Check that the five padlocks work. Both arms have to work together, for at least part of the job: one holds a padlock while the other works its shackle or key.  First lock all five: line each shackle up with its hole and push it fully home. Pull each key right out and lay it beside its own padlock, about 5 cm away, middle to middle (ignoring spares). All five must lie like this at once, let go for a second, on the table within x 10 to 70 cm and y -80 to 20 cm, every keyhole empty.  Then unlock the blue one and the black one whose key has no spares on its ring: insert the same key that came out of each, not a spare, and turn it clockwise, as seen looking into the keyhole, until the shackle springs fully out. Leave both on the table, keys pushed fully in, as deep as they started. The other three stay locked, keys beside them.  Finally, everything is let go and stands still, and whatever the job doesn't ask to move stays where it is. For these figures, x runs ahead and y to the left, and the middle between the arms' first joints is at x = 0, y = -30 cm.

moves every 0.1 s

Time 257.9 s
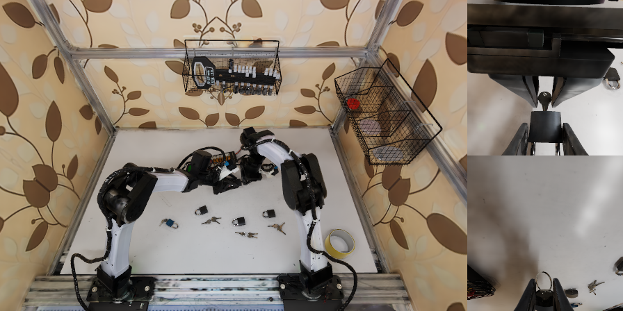C551 R509711381475597494517498402015 L502708379584552518522497403031

R487501498
R486500498
R488500498
R490499497500500501490
R490499497500500500490
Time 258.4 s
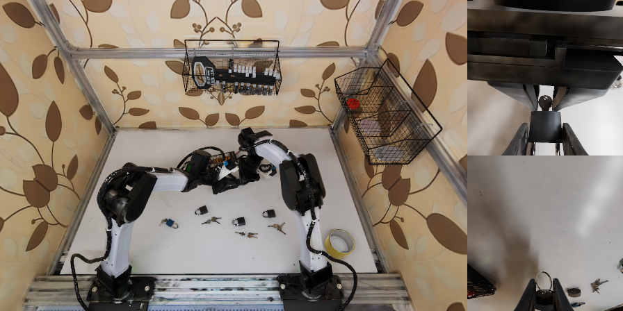C551 R507711381475597495516499401015 L502709380583552518523497403031

R490498497 L501498500
R490498497 L501498500
R491498496 L502498499
R491498496 L502498499
R491498496 L502498499
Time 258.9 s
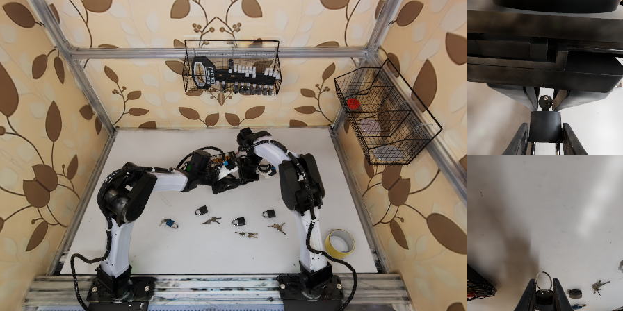C551 R507711381476597495515499401015 L501709380583553518523497403031

R491498496 L502498499
R491498496 L502498500
R492498497 L502498500
R492498497 L502497500
R492498497 L502497500
R492498497 L502498500
R492498497499498502490 L502497500
R492498497499498502490 L502497500
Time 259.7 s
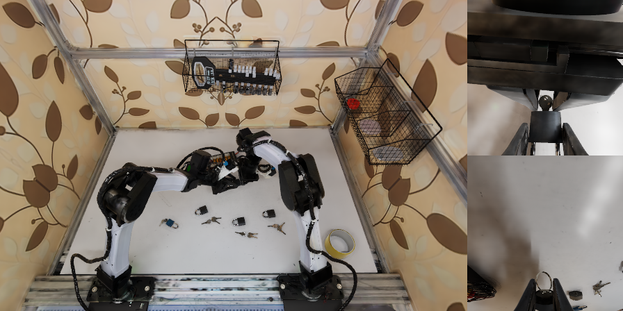C551 R507711381477597496515499401015 L501709380583553518523497403031

R492498497499498502490 L502497500
R492498497499498503490 L502497500
R492497497499498503490 L502497500
R492498497499498503490 L502497500
R495498498498498503490 L502497500504500500490
R498498498497498502490 L502497500507500500490
R499498498495498502490 L502497500513500501490
R502497498494499501490 L502496500517500502490
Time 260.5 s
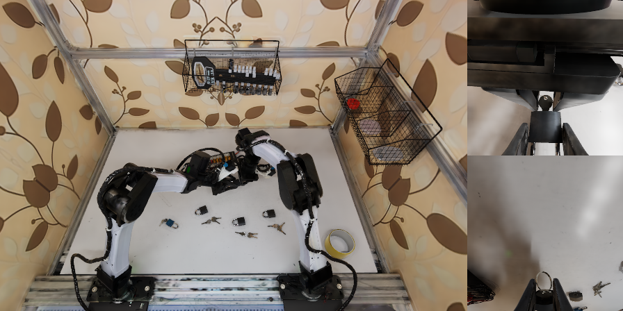C551 R506712381479597493515497401015 L501710380583552521523502403031

R501496498493499501490 L502495500521500503490
R501494498493499502490 L502493500523500504490
R501492498493499502490 L502491501523500504490
R501493498492499503490 L502492500523500504490
R501493498493499503490 L502492500520500504490
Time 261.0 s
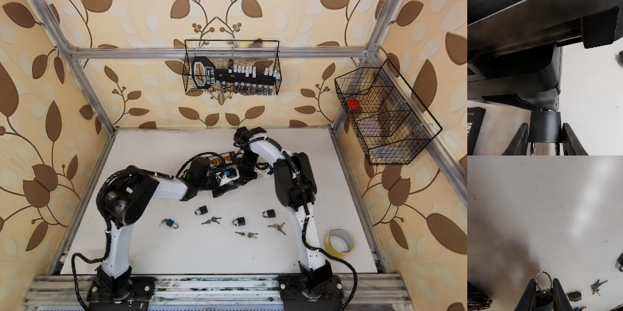C551 R506712381482597487515489402015 L501710380581549533522526406031

R501494497494499504490 L502493499517500503490
R501493497495499504490 L503492498511501502490
R501493497496499505490 L502492498507501502490
R500493497497499505490 L502492498505501501490
R500494496497499505490 L502493497503501501490
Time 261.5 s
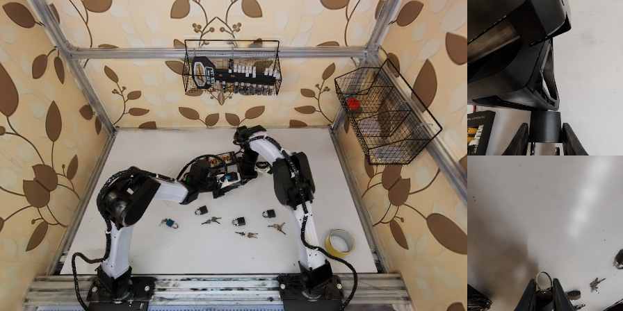C551 R507712382481597484515487402015 L501710380580547538521537409031

R500494496497499504490 L502493497
R500495497498499503490 L501494497
R499496498 L500496498
R499498498 L500498499
hold
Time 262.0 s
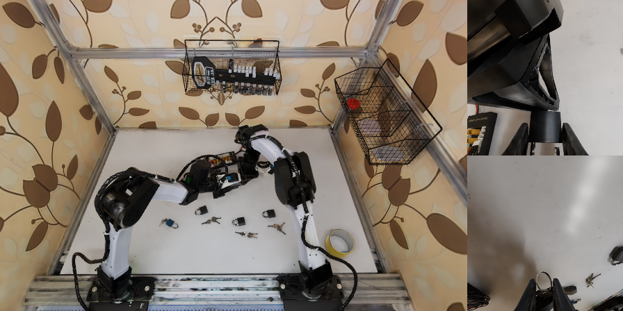C551 R507711381478596482517485403015 L501709380579547538520538410031

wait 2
R500499499501501500490 L500499500496500499490
R500499500503501500490 L500499500492500498490
R500499500505501501490 L500499500484500497490
R500498501508501501490 L501498501477500495490
R501495504512501501490 L501495503473500493490
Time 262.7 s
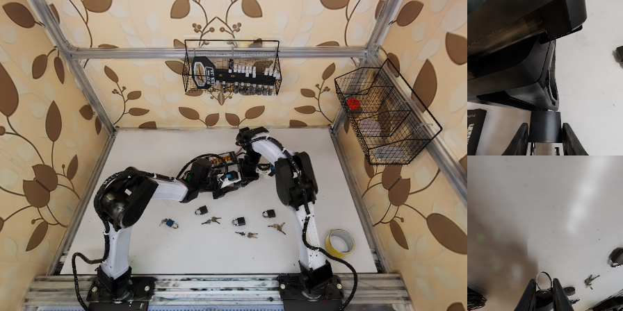C551 R507712380476596483517487402015 L501710378580552532520526406031

R500495506513501501490 L500495504471499492490
R500496506511501500523 L500497504475499493490
R500499506509501498523 L499500505479499494490
R502502505507501497519 L500503504485500495490
R503504504505501496500 L501503506490500496490
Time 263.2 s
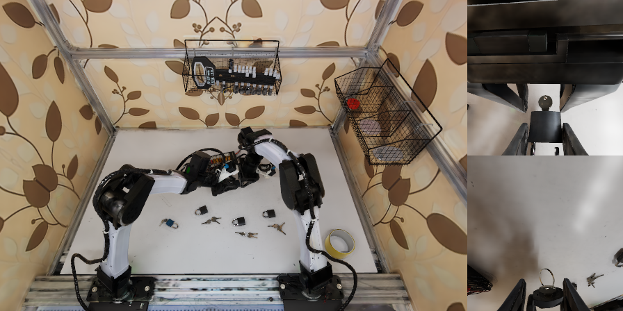C551 R506710380472596491518496402036 L501708378582554521522503403031

R509500505504501496500 L502501506494500496490
R515495507504501496500 L501500508496499496490
R523485508504501496500 L501504508497499496490
R530477510504502496500 L501509507497500497490
R537468512504502496500 L499519507
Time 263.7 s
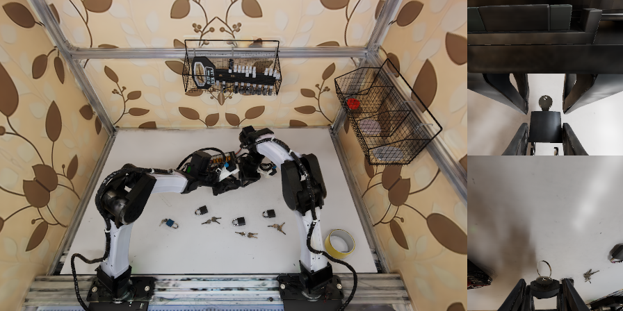C551 R506706379469595491519497402036 L502708378584552519522500402031

R543464514504502494500 L496530505
R543474513504503492500 L493536503497498500490
R538487508502503490500 L490537502497498501490
R531498504501502489500 L487532501497498501490
R527501505502502489500 L485529500497498501490
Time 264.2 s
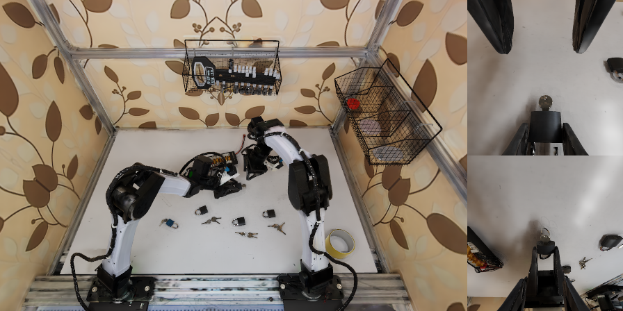C551 R511698381467594492519498402036 L503716379584550518521500402031

R525502508503502490500 L486525499497498501490
R525502509503503490500 L485523499496499501490
R525502509503503490500 L486521500496498502490
R523502509504502490500 L486519500496498502490
R521503508503502491500 L486519500496498503490
